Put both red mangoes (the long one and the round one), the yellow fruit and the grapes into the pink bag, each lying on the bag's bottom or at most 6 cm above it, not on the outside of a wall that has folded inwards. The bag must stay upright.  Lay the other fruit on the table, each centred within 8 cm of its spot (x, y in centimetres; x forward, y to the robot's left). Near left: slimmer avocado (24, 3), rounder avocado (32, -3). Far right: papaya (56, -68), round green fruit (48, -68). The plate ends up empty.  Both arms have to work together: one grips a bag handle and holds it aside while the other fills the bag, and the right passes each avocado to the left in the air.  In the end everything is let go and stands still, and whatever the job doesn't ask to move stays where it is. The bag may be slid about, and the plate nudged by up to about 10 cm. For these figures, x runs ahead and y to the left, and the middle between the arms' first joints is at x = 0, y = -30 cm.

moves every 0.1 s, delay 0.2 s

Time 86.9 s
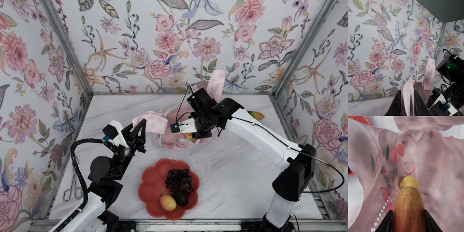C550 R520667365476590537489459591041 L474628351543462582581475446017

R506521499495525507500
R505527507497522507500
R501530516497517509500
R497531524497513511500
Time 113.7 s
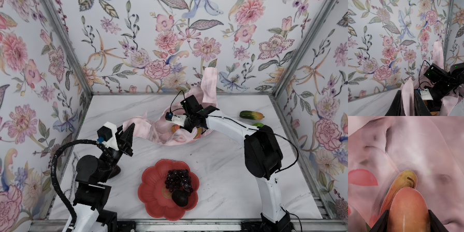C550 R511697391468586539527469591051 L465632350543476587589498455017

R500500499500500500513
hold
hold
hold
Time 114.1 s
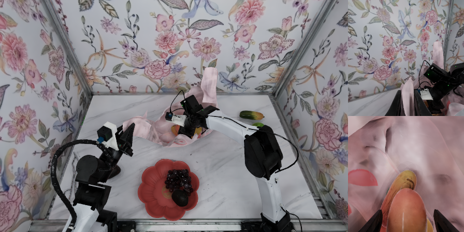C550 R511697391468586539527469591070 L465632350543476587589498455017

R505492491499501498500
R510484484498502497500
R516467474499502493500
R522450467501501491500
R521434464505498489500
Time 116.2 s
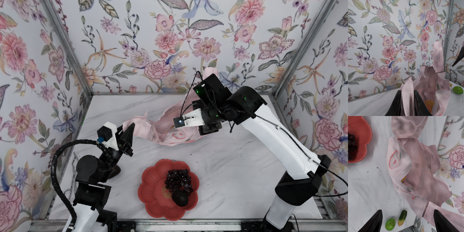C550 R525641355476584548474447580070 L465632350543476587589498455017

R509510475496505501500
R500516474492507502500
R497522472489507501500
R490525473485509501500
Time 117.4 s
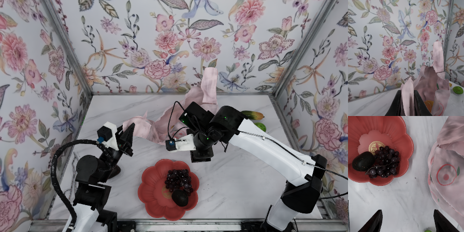C550 R516660337479596520488477597070 L465632350543476587589498455017

R484530484480507497506
R485532485480507496506
R486531488481506495500
R489533490482506494505
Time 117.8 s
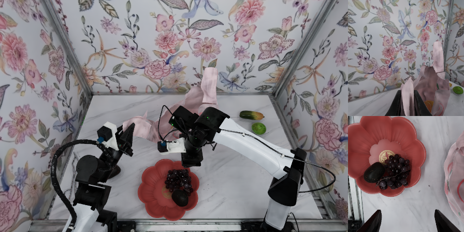C550 R509670335480598505495494600075 L465632350543476587589498455017

R493529492484505494505
R496524493485505495500
R498520493487504495500
R501516494488504495500
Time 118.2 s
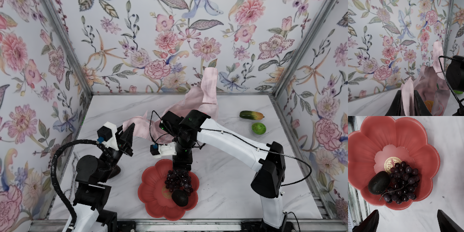C550 R503681334484598491498509600080 L465632350543476587589498455017

R504510494491503495500
R505508493492503495500
R506507493492503495500
R505508493492503495500
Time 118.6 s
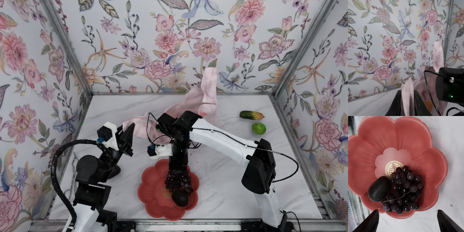C550 R501685335485598485500515599080 L465632350543476587589498455017

R506509494492503495500
R506510494492503495500
R506509494492503495500
R506506494493503495500
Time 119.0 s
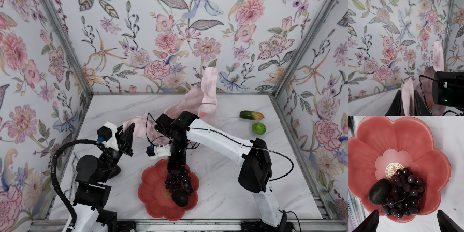C550 R500688335486597482501519598080 L465632350543476587589498455017

R507503493494502495500
R509501493495502495500
R509500492495502496500
R510500493495502496500
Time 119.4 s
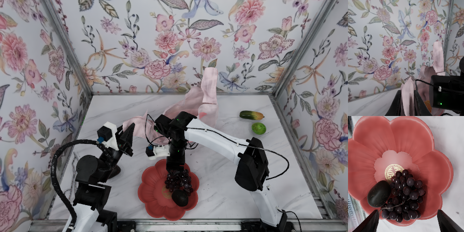C550 R500689335487597480502520598080 L465632350543476587589498455017

R509500493495502496500
R509500494496501496500
R506501495497501497500
R503501497
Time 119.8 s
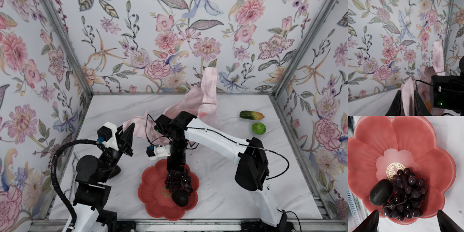C550 R501689334488597477504523597080 L465632350543476587589498455017

hold
hold
hold
hold
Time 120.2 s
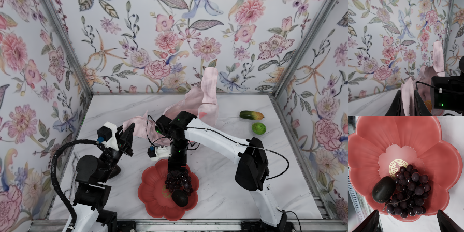C550 R502689333490596476505525597080 L465632350543476587589498455017

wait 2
R499502500503502499505
R499505499505504497505
R499511498509509495506
R500514498513512492500
R498513497517514492506
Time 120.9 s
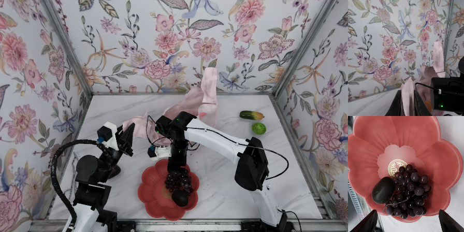C550 R503692333492597477510524597085 L465632350543476587589498455017

R495507500520516493500
R495508503521516495505
R496510506521516496500
R497505507517512498500
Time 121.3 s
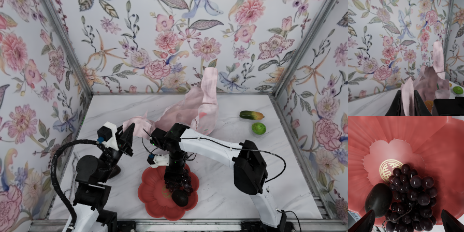C550 R503700330503599487525512596092 L465632350543476587589498455017

R496504508514508501500
R495503509511504503500
R497505507509502503500
R496502506508501503500
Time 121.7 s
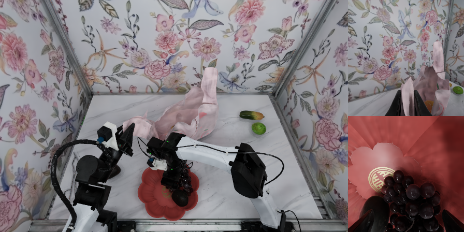C550 R503706330506600496534502594093 L465632350543476587589498455017

R495501505507500503500
R496500505506499503500
R497502503506499503500
R498503503505499502500
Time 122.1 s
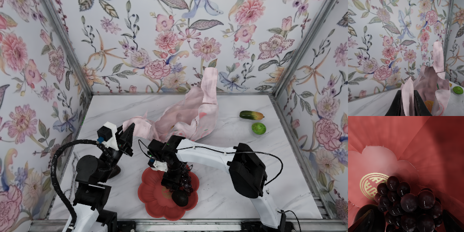C550 R503708331506600497536500593093 L465632350543476587589498455017

R497503503505499502500
R497500504505499502500
R498499503505499502500
R498498503505499501500
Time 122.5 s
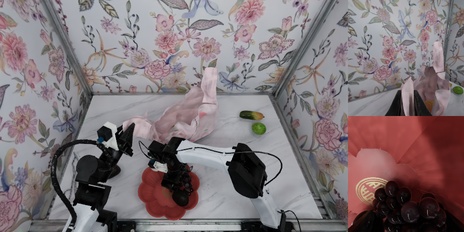C550 R503710331505600498536500593093 L465632350543476587589498455017

R499497503505499501494
R499497503505499501494
R499497502505499501488
R500497502504499501488
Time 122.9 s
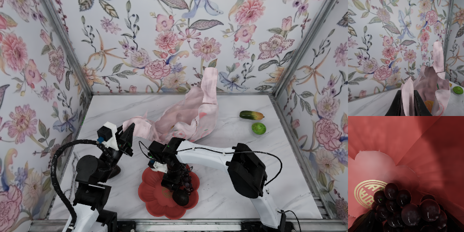C550 R502711331504600499536500593089 L465632350543476587589498455017

R500498502503499500488
R499500502502499500488
R499502501502499500488
R499502501502499499488
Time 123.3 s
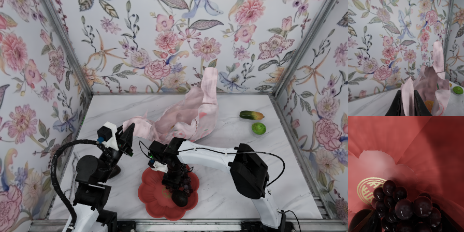C550 R502709331503600501536498593081 L465632350543476587589498455017

R500505499500499499488
R500504498499499499488
R500503498499500499494
R500503498499500499488
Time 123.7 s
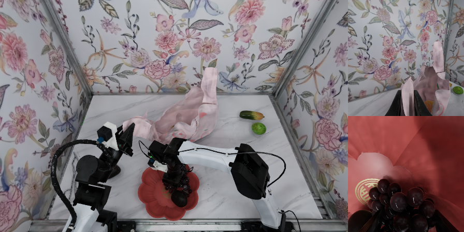C550 R502709332503600503535496593069 L465632350543476587589498455017

R500503498499500499494
R500503498499500499494
R501503498499500499494
R501503498499500499504
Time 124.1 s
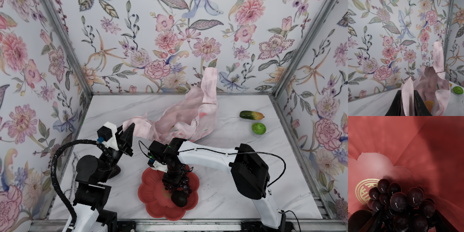C550 R502709332503600503535496593069 L465632350543476587589498455017

R501503498
R501503498
R501503499
R501503499
R501503499
R501503499
R501491499
R501480499
R501459498
R501439499
R504424500504501504500
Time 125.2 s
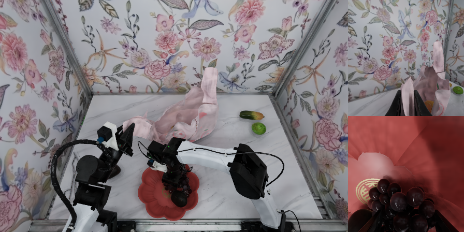C550 R502707331505600502535496594069 L465632350543476587589498455017

R509419499508502505500
R518422497513503506500
R519418499520503510500
R519415502524504514500
